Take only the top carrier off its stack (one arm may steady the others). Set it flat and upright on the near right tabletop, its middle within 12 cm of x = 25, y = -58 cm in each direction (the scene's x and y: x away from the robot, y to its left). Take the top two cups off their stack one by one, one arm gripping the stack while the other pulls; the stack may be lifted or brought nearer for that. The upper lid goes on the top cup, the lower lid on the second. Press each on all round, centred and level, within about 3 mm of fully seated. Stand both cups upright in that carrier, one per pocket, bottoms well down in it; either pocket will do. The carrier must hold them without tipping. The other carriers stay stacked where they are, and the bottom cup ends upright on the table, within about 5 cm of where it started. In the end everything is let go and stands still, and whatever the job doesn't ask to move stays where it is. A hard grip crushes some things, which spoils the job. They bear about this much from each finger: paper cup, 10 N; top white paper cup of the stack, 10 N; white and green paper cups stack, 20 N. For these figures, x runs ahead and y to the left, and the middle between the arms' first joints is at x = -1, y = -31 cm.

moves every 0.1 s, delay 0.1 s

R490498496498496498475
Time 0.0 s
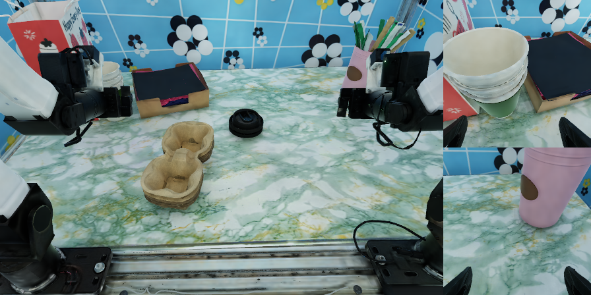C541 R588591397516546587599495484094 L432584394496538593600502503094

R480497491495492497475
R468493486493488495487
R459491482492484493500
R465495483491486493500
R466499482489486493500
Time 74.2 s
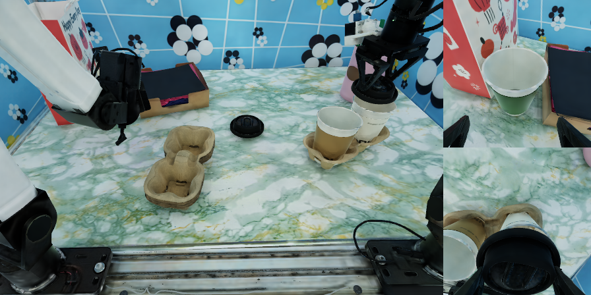C541 R583573378505600506591493541069 L434584392454534582587502549090

R507492498504499500500 L500498501
R504492498504499500500
R501491498504498500500
R500491498504498500500
R500490499504499500500
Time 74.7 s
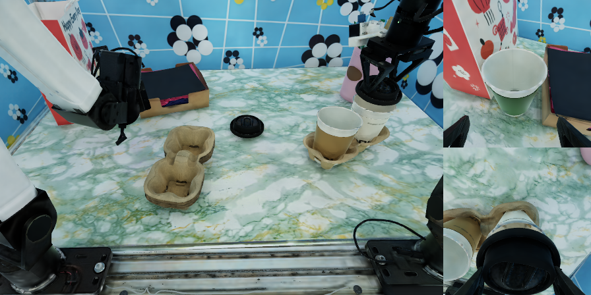C541 R585573378505600506591493541069 L434584392454534582587501549090

R500490498504499500500
R500492499503499500500
R500495499
hold
hold
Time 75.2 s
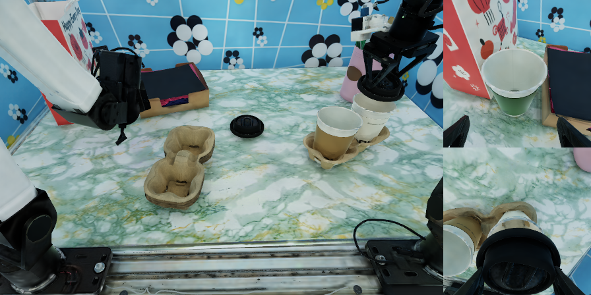C541 R585570377505599510591491542069 L434584392454534582587501549090

hold
R500510500496500500500
R500518500493500500500
R500523500491500500500
R500527500490500500500
R500525500491500500500
R500521500492500500500
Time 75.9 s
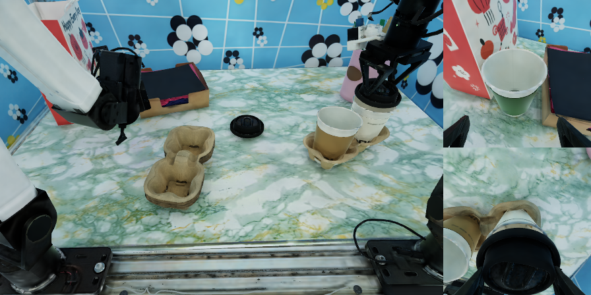C541 R585576377505600503590494542069 L434584392454534582587501549090

R500518501493500500500
R500514500495500500500
R500512500495500500500
R500513500495500500500
R500515500494500500500
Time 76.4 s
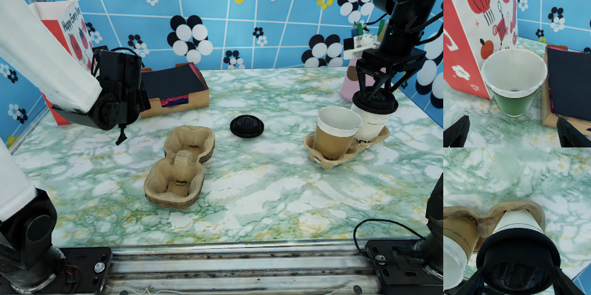C541 R585579377505600499590496542069 L434584392454534582587501549090

R500518500493500500500
R500515500494500500500
R500513500495500500500
R500513500495500500500
R500513500495500500500
R500513500495500500500
R500513500495500500500
R500513500495500500500
R500513500495500500500
R500513500495500500500
R500508500497500500516
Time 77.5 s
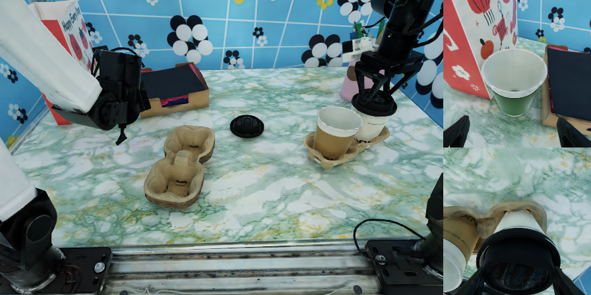C541 R585580377505600497590497542069 L434584392454534582587501549090

R500504500499500500516
R500501500500500500511
R500500500
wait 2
R500489499504500500500
R500477499509500500500
R486472502510499500500
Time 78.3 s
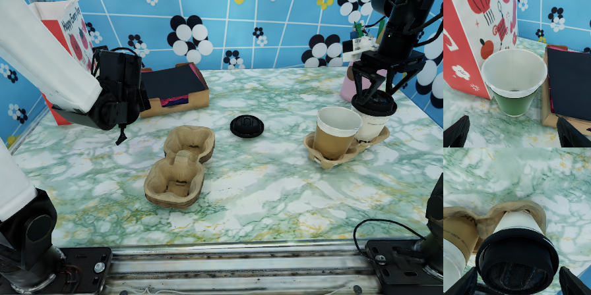C541 R585579377505600499590496542083 L434584392454534582587501549090

R472473505510498500500
R466482507506498500500
R460490510503498500500
R460493511501500500500
R458497513499500500500
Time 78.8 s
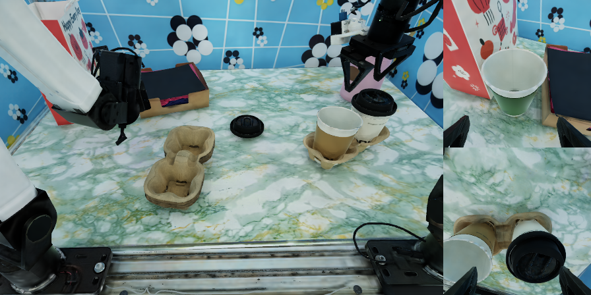C541 R572571379503599510588493547083 L434584392454534582587501548090

R471502510
R471503509497502499500
R468502509498501499500
R458501512498500499500
R468502509
